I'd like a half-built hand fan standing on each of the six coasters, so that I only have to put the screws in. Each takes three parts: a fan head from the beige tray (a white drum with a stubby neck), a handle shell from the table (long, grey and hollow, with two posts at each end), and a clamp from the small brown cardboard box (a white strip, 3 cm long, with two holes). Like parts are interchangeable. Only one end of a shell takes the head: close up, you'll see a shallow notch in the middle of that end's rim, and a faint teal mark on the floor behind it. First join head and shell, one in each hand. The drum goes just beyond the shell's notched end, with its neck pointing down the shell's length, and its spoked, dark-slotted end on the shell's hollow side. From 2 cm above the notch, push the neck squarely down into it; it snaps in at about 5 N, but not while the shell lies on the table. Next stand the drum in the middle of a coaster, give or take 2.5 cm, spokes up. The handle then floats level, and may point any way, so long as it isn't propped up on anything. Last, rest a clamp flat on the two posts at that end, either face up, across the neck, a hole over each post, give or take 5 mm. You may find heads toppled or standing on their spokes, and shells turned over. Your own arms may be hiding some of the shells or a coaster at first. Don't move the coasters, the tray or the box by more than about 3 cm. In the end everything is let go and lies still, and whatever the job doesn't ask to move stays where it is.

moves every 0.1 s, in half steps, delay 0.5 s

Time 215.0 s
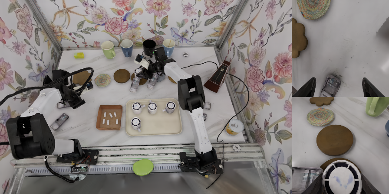C560 R484705416421557523527497596055 L405701369507592538552530420069

R497502495 L472512462462532483500
R497502495 L483514461468524482500
R498502496 L502528459470518482500
R497502497 L513538458473514482500
R497502497 L516542464478510483500
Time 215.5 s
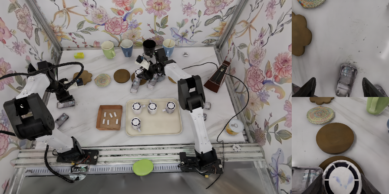C560 R484707416421556523526498596055 L392699374513596525537519409069

L512540468482506484500
L511536472483504485500
L510538474483502485500
L511542475482502484500
L511542475483502485500
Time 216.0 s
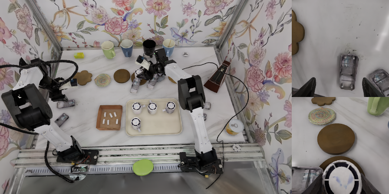C560 R484707416420555522525499597055 L387700373517598514526509404069

L514534475485502487500
L514526475485500487500
L515524474485500487500
L517524472485498487500
L517524472485498487500
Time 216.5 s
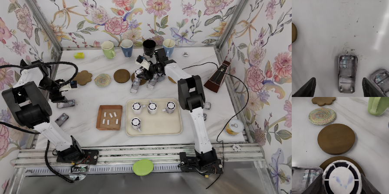C560 R484707416419555521525500597055 L386703372519598511523506403069

L517524472485498487500
L517522475485498487500
L514516478488500489500
L512506486494500492500
L508500491
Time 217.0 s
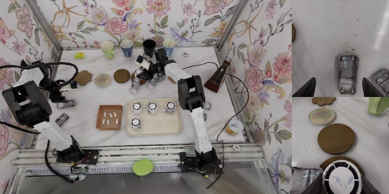C560 R484707416419555521525500597055 L385704372519598510522506403069

L504498495
hold
hold
L497498503
L497498503
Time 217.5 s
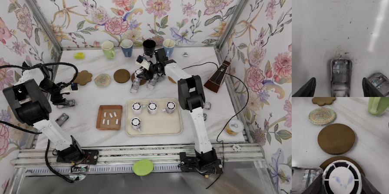C560 R484707416420555521525500597055 L387707369524597504523499403069

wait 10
R501504498
R501506498
R503508500
R503510500
R501512498
R500514500
R501514498
R501516498
R501518498
R500520500
R501522498
R501526498
R501526498
R501528498
R500500500
hold
hold
hold
R500500500500500500514
hold
hold
R499496504503500503488
R498494506505500504488
R498492506506498502493
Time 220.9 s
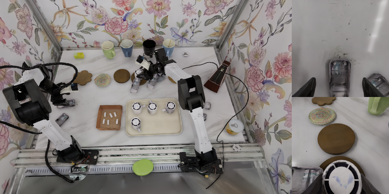C560 R484707416420556521525500597055 L387707369525597504523498403069

R496494505
R496494505
R496494505
R497494503
R497494503
